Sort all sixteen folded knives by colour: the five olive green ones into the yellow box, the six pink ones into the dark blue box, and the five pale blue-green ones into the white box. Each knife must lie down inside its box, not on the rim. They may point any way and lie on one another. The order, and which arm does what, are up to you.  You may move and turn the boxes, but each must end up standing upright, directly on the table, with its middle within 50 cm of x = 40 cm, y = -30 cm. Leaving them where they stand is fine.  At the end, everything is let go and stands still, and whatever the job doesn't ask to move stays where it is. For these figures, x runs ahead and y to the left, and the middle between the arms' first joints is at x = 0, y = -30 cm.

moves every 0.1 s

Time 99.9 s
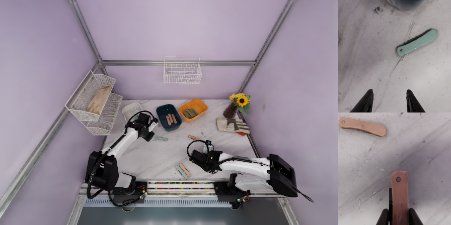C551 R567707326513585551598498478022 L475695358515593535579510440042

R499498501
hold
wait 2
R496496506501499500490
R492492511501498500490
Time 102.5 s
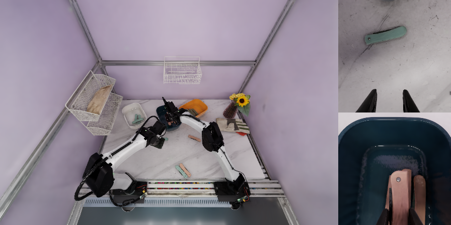C551 R509706407480580556593498537022 L493695341509595531594502466033

R494528505 L534508462493450499500
R494519506 L535508464495449499500
R494509506502499502521 L535512463496449499500
R493501506503499503521 L535518462496449500500
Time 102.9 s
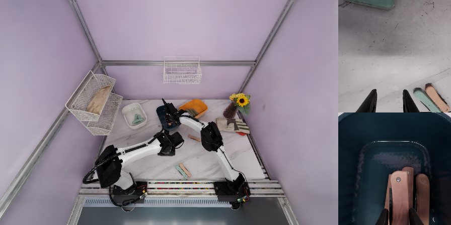C551 R509709407480581556593498537033 L507698327499597524600499506033

R494491505504498504518 L536522462496450500500
R495480505504498504500 L537524461496450500500
R508458493503493503500 L534520463497454500500
R521434482503488502500 L532517464497458499500
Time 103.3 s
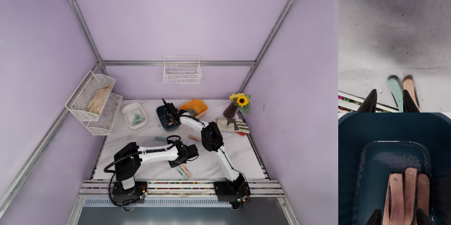C551 R510707406479581555592497539042 L521706315492598518589499546033

R541434466499480499500 L520511474497468500500
R552443457497474497500 L510507483498477502500
R558474448494470493500 L501504491499486503500
R558503443490467490500 L498503494499492504500
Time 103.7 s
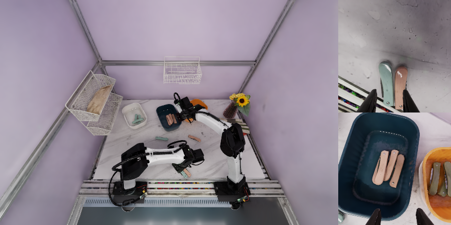C551 R529688394472583548582495556042 L526707311492599514577497564033

R555527439487464488500 L496503494499496505500
R554535438487463488500 L496503495499498505500
R552541440487464490500 L496503495499500505500
R550545442488464491500 L496503495499500505500
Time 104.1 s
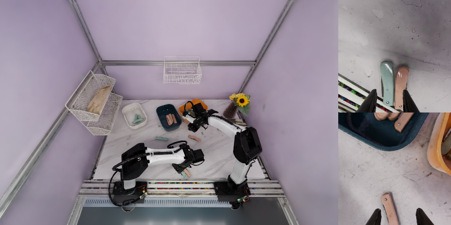C551 R550699375474593525561496579042 L526708310491599514575498566033

R534537457491471495500 L497503496499501505500
R520529468493477497500 L497502498500500503500
R505514483497485501500 L498501500
R498505491499490503500
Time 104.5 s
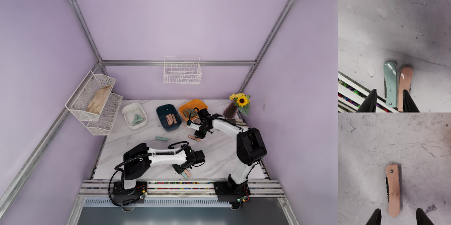C551 R559707367477596513545499589042 L525708310488598513575500566033

R495503493499494503500
R495502494499496503500
R495502494499497503500
R496502494499498503500
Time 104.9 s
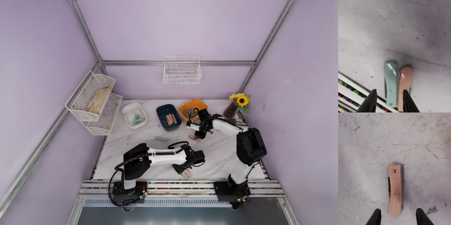C551 R558708366476596512543499590042 L525708309488598513575501566033

R496501495499498503500
R497500498
R497498500
R498499501
